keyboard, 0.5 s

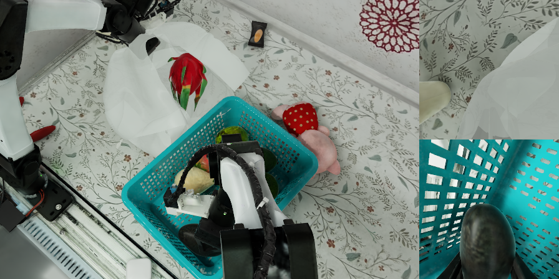R -1 745 177, -30 91 -30, 28 39 88, 49. L -168 730 687, 14 87 48, 68 27 -68, 3. Camera 795, 0 88 48, 100 0 0

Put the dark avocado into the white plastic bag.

R> a9 r113 w76 i15 e1 j4 x17 L> x3
